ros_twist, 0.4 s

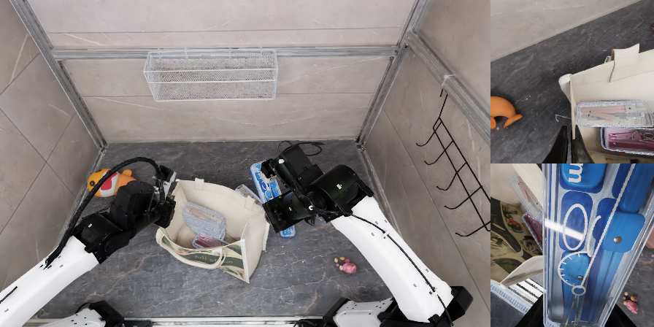R 208 -138 300, 34 27 -90, 51 -86 -6, 54. L 294 153 235, 76 -24 -61, -39 -91 -13, 3. Camera -130 -61 886, 65 0 -76, 0 -100 -1

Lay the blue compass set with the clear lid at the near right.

right_twist: {linear: {x: -0.024, y: -0.080, z: -0.069}, angular: {x: -0.03, y: 0.14, z: -0.37}}
right_gripper: {position: 0.047}
left_twist: {linear: {x: 0.000, y: 0.000, z: 0.000}, angular: {x: 0.00, y: 0.00, z: 0.00}}
left_gripper: {position: 0.000}
